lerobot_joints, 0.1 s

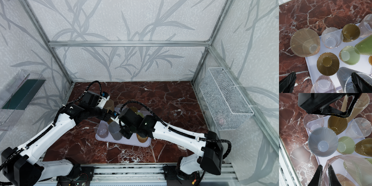R joints 62 82 70 -38 3 0, 195 31 200, 34 52 -78, 86 -51 3, 12. L joints -27 73 64 -44 0 0, 302 145 203, 52 -28 -81, -47 -88 0, 95. Camera -118 -60 883, 64 -1 -77, -1 -100 0
{"right_j1.pos": 61.6, "right_j2.pos": 82.2, "right_j3.pos": 69.6, "right_j4.pos": -38.4, "right_j5.pos": 3.1, "right_j6.pos": 0.0, "right_grip.pos": 13, "left_j1.pos": -27.4, "left_j2.pos": 73.4, "left_j3.pos": 64.5, "left_j4.pos": -43.9, "left_j5.pos": -0.1, "left_j6.pos": 0.0, "left_grip.pos": 100}

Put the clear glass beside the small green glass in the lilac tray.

{"right_j1.pos": 62.3, "right_j2.pos": 81.7, "right_j3.pos": 55.1, "right_j4.pos": -19.4, "right_j5.pos": 3.0, "right_j6.pos": -0.3, "right_grip.pos": 8, "left_j1.pos": -27.4, "left_j2.pos": 73.5, "left_j3.pos": 64.3, "left_j4.pos": -43.7, "left_j5.pos": 0.0, "left_j6.pos": 0.0, "left_grip.pos": 100}
